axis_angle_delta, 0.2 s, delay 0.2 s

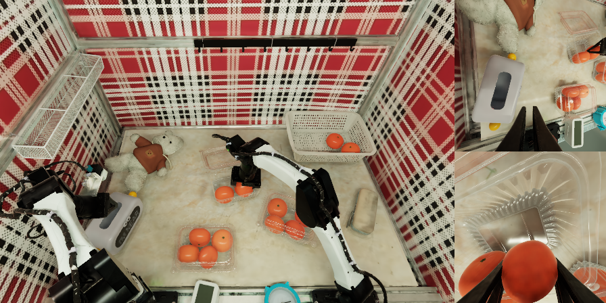R 392 -14 55, 7 5 -100, -9 -99 -6, 64. L 230 402 210, 44 -27 -86, -6 -96 27, 12. Camera -120 55 890, 64 0 -77, -1 -100 0

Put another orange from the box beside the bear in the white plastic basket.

right position: 1.9 -3.1 9.1; rotation: 0.31 -0.84 -0.46 6.7; gripper: 4.1
left position: 0.0 0.0 0.0; rotation: -0.67 0.72 -0.16 0.1; gripper: 1.2
